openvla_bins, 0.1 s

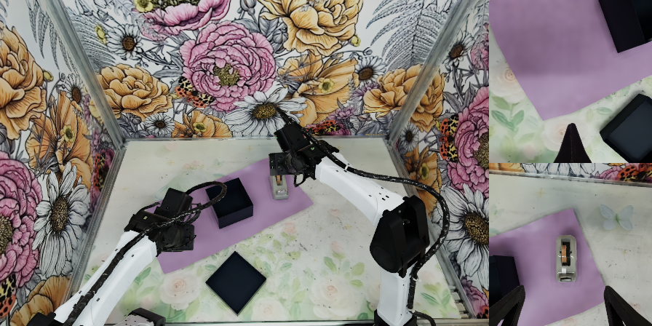R 136 4 916, -5 5 100, 100 -7 6, 79. L -182 221 816, 0 35 94, 100 -1 1, 0. Camera 894, 0 -64 -77

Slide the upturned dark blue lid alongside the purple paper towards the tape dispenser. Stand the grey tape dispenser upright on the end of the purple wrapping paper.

128 128 128 128 128 128 221 128 128 128 128 128 128 0
